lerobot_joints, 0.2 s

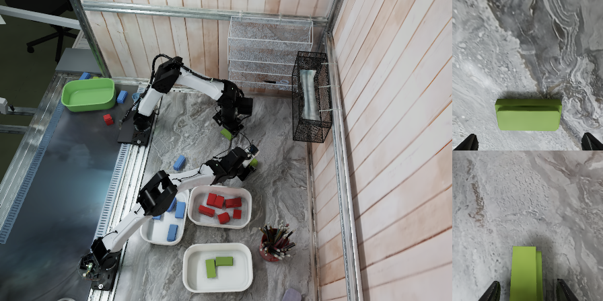R joints 41 149 119 -11 -2 -2, 505 135 26, 54 52 -66, 69 -72 1, 49. L joints -1 120 92 -61 0 -50, 397 303 44, 0 1 -100, 77 -64 -1, 88. Camera 451 -510 1233, -4 51 -86, 100 8 0
{"right_j1.pos": 40.8, "right_j2.pos": 149.3, "right_j3.pos": 118.7, "right_j4.pos": -10.6, "right_j5.pos": -2.3, "right_j6.pos": -2.3, "right_grip.pos": 52, "left_j1.pos": -0.6, "left_j2.pos": 120.5, "left_j3.pos": 91.5, "left_j4.pos": -61.5, "left_j5.pos": -0.1, "left_j6.pos": -50.4, "left_grip.pos": 93}

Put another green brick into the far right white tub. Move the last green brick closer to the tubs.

{"right_j1.pos": 41.0, "right_j2.pos": 151.9, "right_j3.pos": 123.4, "right_j4.pos": -13.3, "right_j5.pos": -2.2, "right_j6.pos": -2.2, "right_grip.pos": 51, "left_j1.pos": -0.8, "left_j2.pos": 121.8, "left_j3.pos": 89.3, "left_j4.pos": -58.3, "left_j5.pos": -0.1, "left_j6.pos": -50.5, "left_grip.pos": 94}
